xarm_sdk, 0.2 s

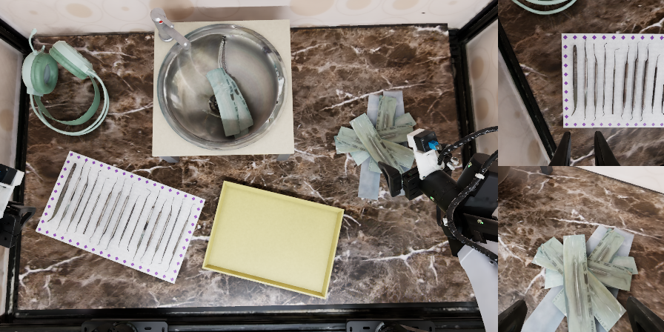R 404 -322 112, 67 33 -67, 45 -89 1, 94. L 293 482 151, 30 -12 -95, -34 -94 1, 20. Camera 282 2 885, 13 1 -99, -1 -100 -2
right.set_servo_cartesian([404.3, -322.4, 111.9, 178.8, -48.0, 27.7])
right.set_gripper_position(847)
left.set_servo_cartesian([292.5, 481.6, 150.8, 179.5, -19.0, -20.0])
left.set_gripper_position(183)

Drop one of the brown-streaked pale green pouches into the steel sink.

right.set_servo_cartesian([393.4, -321.2, 94.4, 180.2, -48.5, 30.1])
right.set_gripper_position(850)
left.set_servo_cartesian([292.4, 481.4, 151.0, 179.4, -19.0, -20.0])
left.set_gripper_position(186)
